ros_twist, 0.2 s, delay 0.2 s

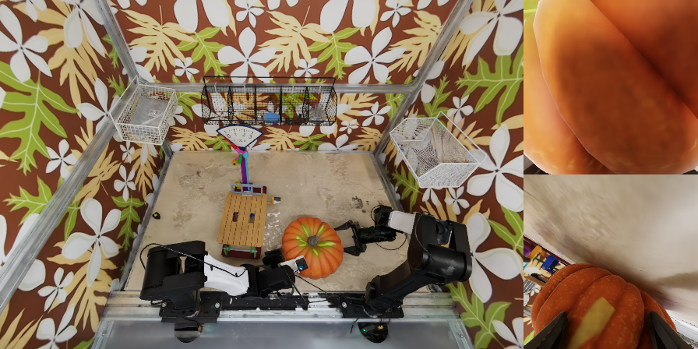R 218 -234 55, 9 79 -61, -84 -27 -48, 74. L 142 -21 51, 63 -47 -62, -78 -38 -50, 74. Camera -118 66 881, 63 0 -78, 0 -100 0

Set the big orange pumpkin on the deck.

right_twist: {linear: {x: 0.002, y: -0.001, z: -0.001}, angular: {x: 0.00, y: 0.00, z: 0.00}}
right_gripper: {position: 0.075}
left_twist: {linear: {x: 0.003, y: 0.002, z: -0.001}, angular: {x: 0.01, y: 0.00, z: -0.01}}
left_gripper: {position: 0.075}
